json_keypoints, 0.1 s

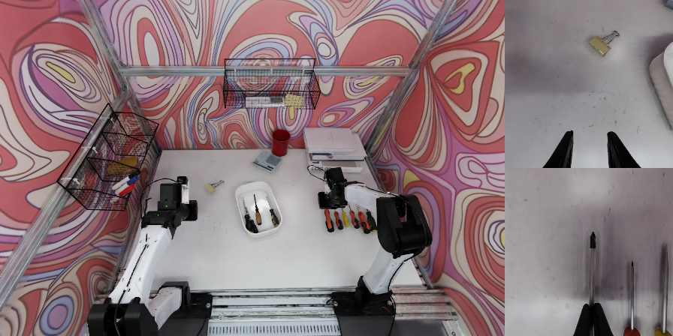R 381 -260 30, 33 -1 -94, -2 -100 1, 4. L 296 296 164, 63 -1 -78, -1 -100 1, 31. Camera -129 68 898, 64 -1 -77, -1 -100 0
{"right": {"points": [340.9, -258.2, 143.4, 380.9, -247.6, 30.1, 380.4, -271.7, 30.2]}, "left": {"points": [220.4, 297.6, 257.7, 295.6, 270.7, 164.6, 296.2, 321.3, 164.3]}}

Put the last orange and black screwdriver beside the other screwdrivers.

{"right": {"points": [337.9, -263.1, 137.5, 378.1, -254.4, 24.4, 377.9, -274.4, 24.5]}, "left": {"points": [220.2, 297.7, 257.6, 295.6, 270.9, 164.7, 296.2, 321.1, 164.2]}}
